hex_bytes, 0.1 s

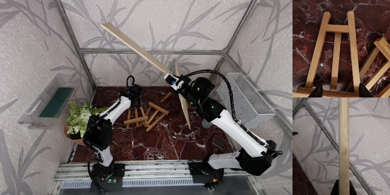R 132 390 481, -51 -4 86, 58 -75 31, 8. L -67 722 540, 3 88 47, 96 -16 23, 45. Camera 876, 2 76 65, 100 -2 0

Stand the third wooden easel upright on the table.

800800800800800800FFF80B83588F8147F17D47F7
